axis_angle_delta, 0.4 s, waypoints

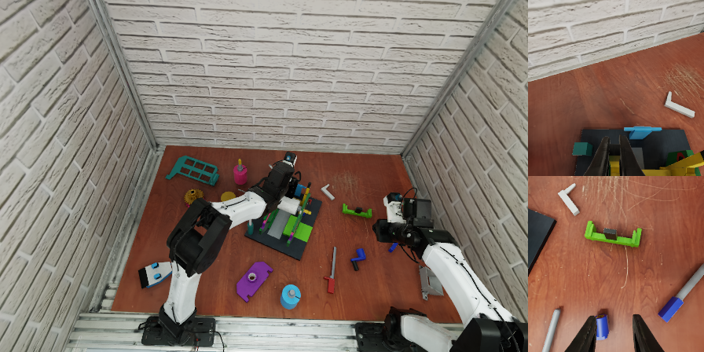R 293 -306 131, 55 6 -83, 2 -100 -6, 34. L 475 -8 147, 79 -34 -51, -40 -92 0, 10. Camera -111 93 905, 61 -2 -79, 2 -100 4

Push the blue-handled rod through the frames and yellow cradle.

right position: -3.5 -3.0 -5.6; rotation: -0.21 -0.20 -0.96 34.8; gripper: 3.4
left gripper: 0.0
